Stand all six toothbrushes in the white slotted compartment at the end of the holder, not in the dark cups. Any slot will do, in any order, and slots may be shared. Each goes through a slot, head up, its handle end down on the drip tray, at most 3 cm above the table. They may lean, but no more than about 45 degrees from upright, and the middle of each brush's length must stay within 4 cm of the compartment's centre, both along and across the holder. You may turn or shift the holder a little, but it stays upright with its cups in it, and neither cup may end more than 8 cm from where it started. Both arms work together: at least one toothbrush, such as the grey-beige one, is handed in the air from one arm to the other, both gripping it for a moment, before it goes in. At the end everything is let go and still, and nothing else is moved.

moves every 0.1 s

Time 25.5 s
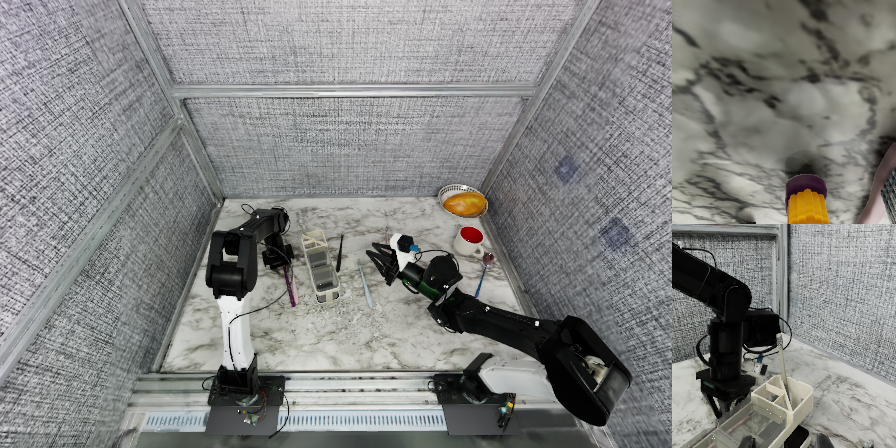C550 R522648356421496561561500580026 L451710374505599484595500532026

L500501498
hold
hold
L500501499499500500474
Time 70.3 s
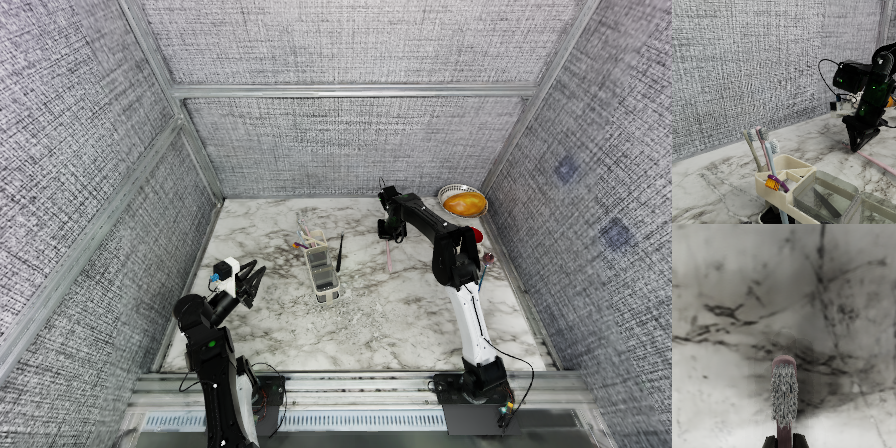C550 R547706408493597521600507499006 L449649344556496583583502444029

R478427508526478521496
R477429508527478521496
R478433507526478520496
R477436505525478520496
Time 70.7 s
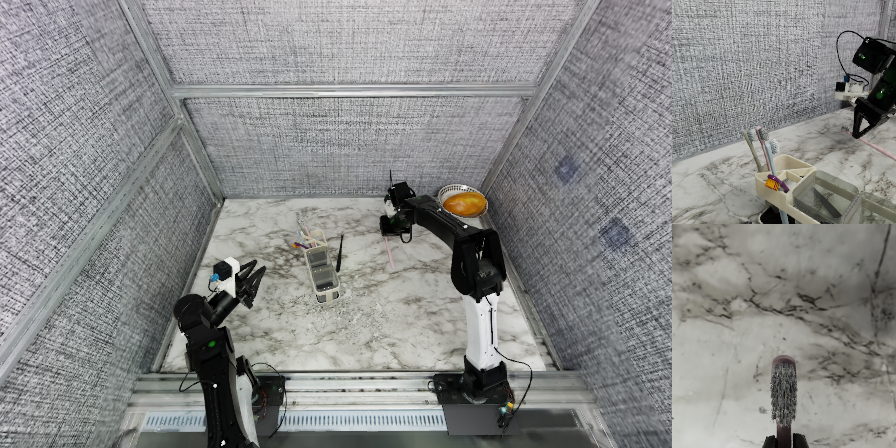C550 R542693405473590533596522519006 L449649344556496583583502444029

R474435504525477520496
R473434503525477520496
R473432501525477520496
R473431500526477521496
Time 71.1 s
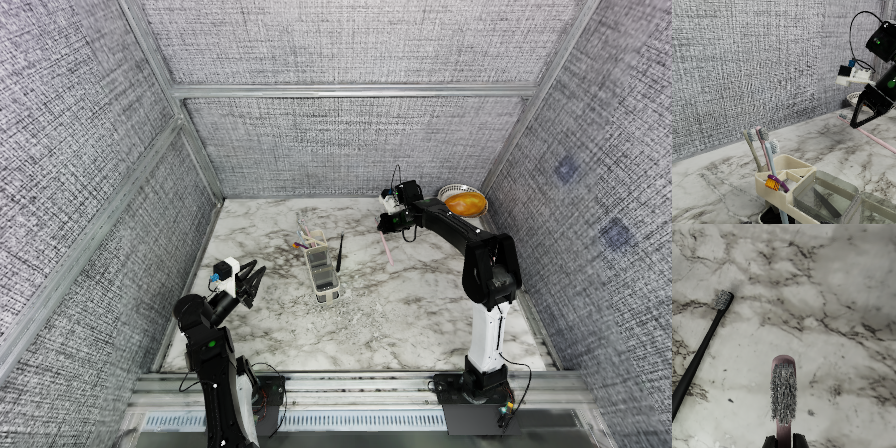C550 R537685404455581538587531537006 L449649344556496583583502444029

R473432498526477521496
R473432497526477521496
R472431497527477520496
R469431494527477521496
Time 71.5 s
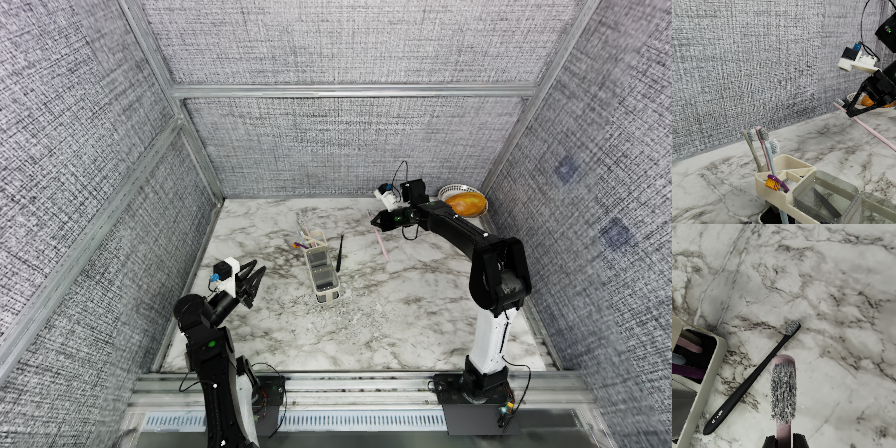C550 R529673402434565538571538559006 L449649344556496583583502444029

R467430491527476521496
R465435490526476521496
R463439488525475520496
R464439490526475520496
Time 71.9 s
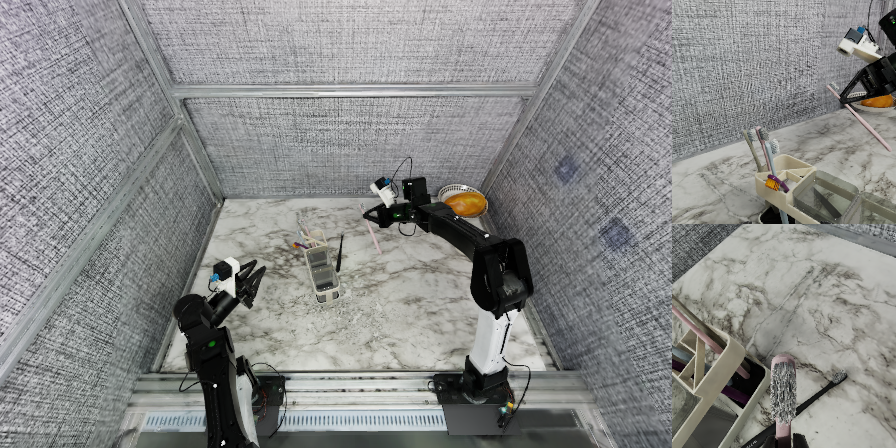C550 R521664401419547534553538576006 L449649344556496583583502444029

R462439490526475520496
R462439490527475521496
R463440491527475521496
R465443489527476520496
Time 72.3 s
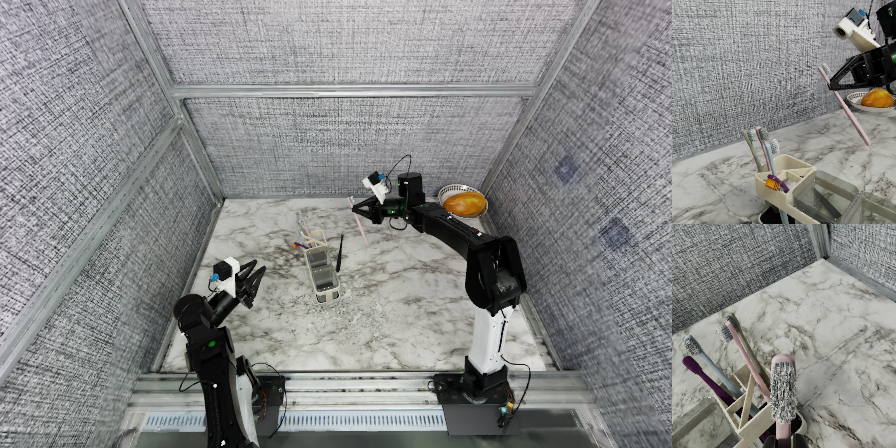C550 R512655399408530525534532588006 L449649344556496583583502444029

R466444487526476520496
R466448485524477519496
R467451484524477519496
R467456483523478518496
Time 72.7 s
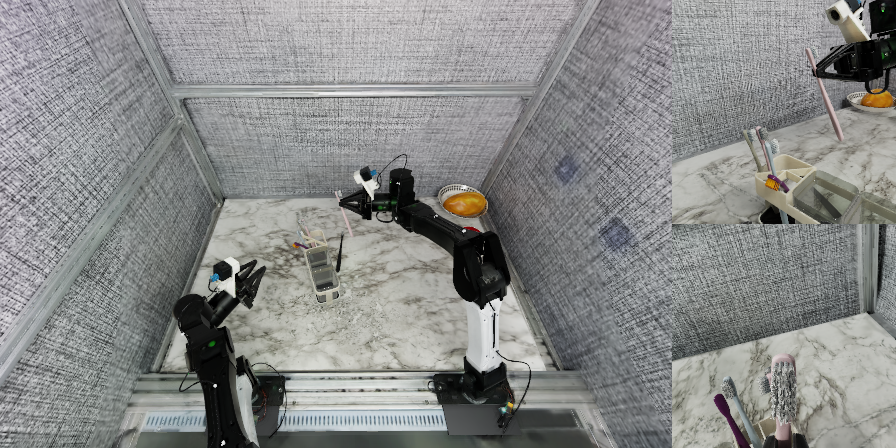C550 R501646398401510508510518598006 L449649344556496583583502444029

R467459483522478518496
R466464483521480516496
R467468484519482514496
R475472484516486511496
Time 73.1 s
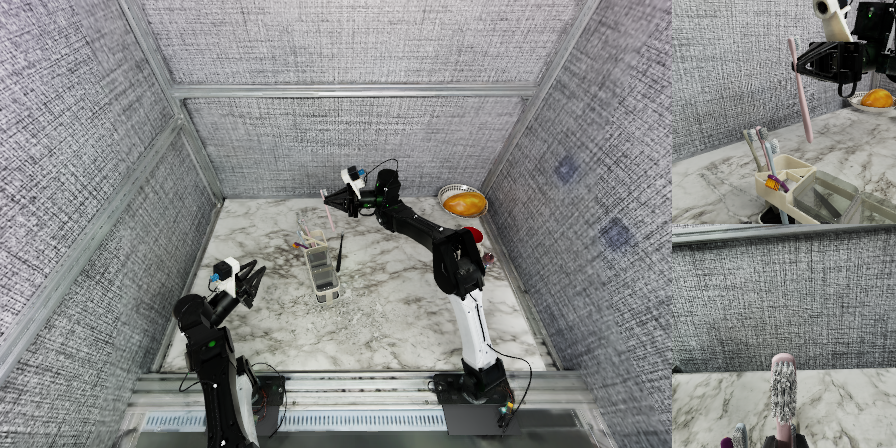C550 R489643396400497491491506599006 L449649344556496583583502444029

R480476486512491508496
R485480489508496506496
R487483492506498504496
R488486494506499503496
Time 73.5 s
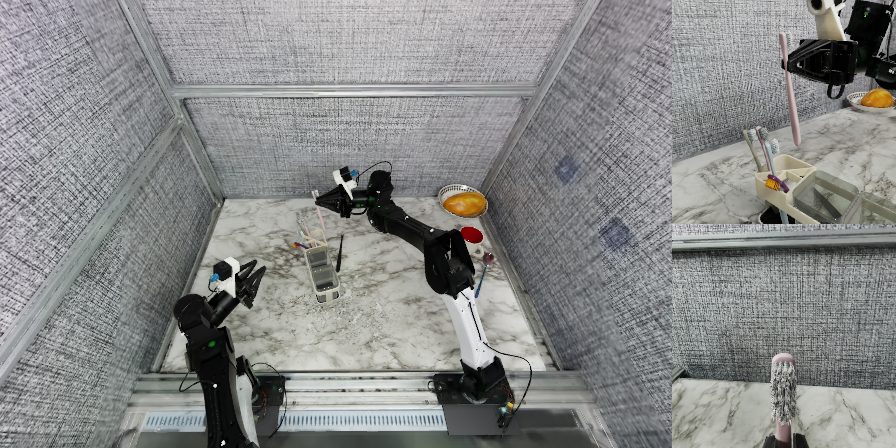C550 R483641394401494486486502599006 L449649344556496583583502444029

R489488497505500503496
R490489498504501502496
R490490499504501502496
R491490499504501502496
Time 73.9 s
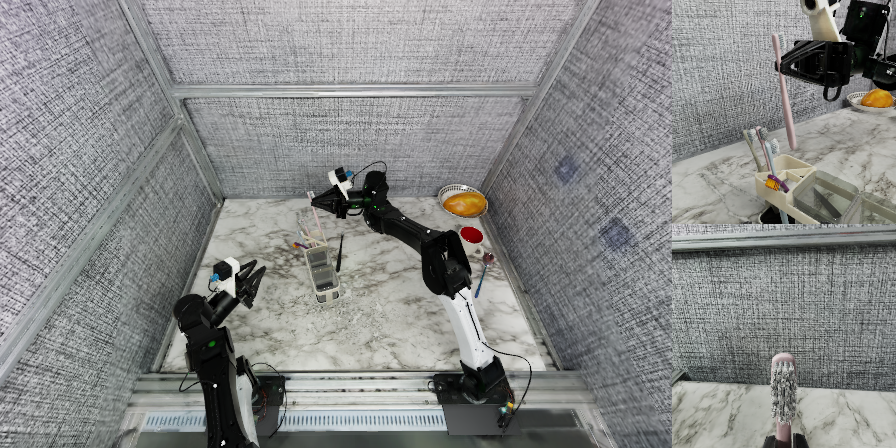C550 R480641393401494486486503599006 L449649344556496583583502444029

R493489498506501503496
R494489497507501503496
R496488497507500503496
R497488497506500503496
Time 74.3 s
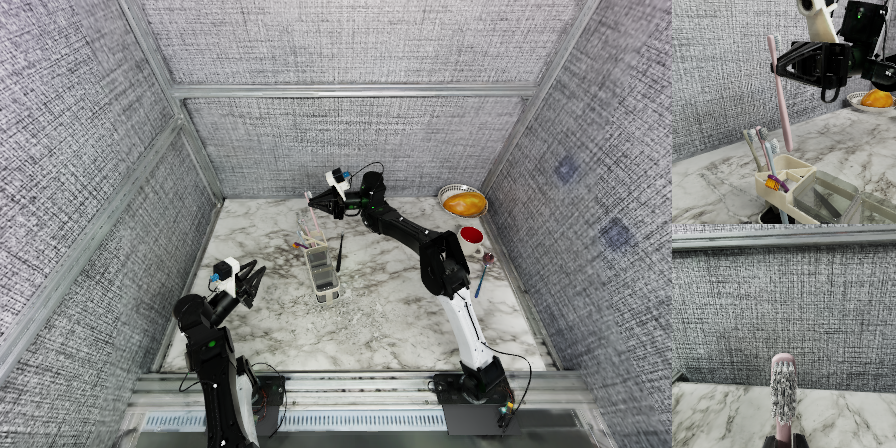C550 R479642393401494486486503599006 L449649344556496583583502444029

R499488498506500503496
R499488498506500503496
R499487498506500503496
R499487498506500503496
R499488498506500503496
R500491498505500502496
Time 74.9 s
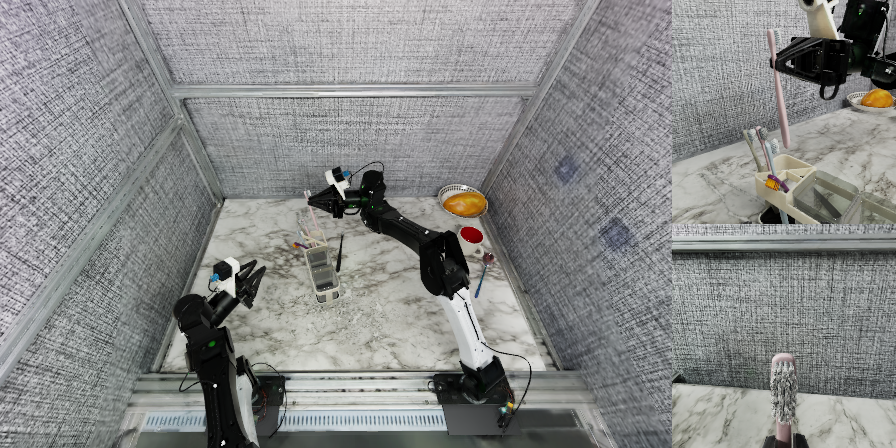C550 R478640393401493486486499599006 L449649344556496583583502444029

R500495499503500502496
R500497499
R500498500
hold
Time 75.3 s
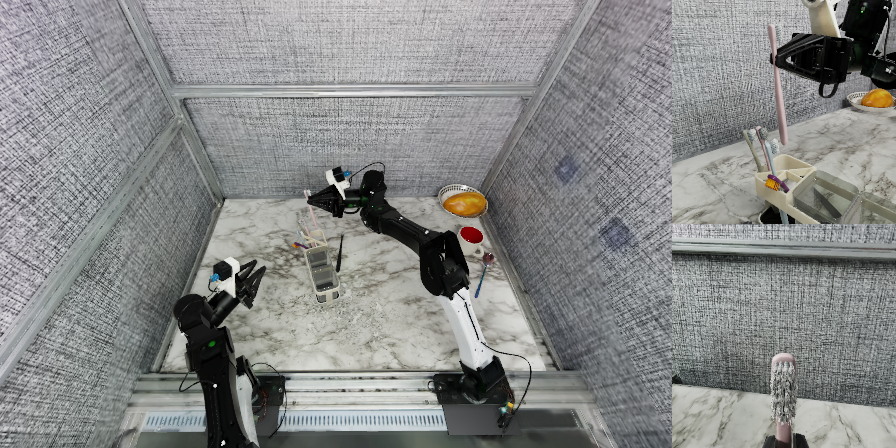C550 R478638392401492486486496599006 L449649344556496583583502444029

hold
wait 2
R501506500
R501511500
R501523500
